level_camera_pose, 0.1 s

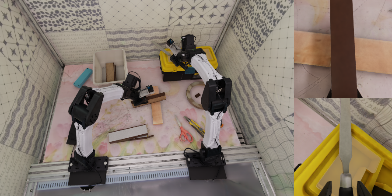R 167 722 733, -29 71 64, 75 -25 62, 36. L -6 871 513, 63 77 15, 22 1 -98, 22. Camera 920, 0 85 52, 100 0 0
R542680433471571564575475562036 L499718378563577515522501402022

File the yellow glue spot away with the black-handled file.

R543681432473573562575475562036 L499718378563577515522501402000
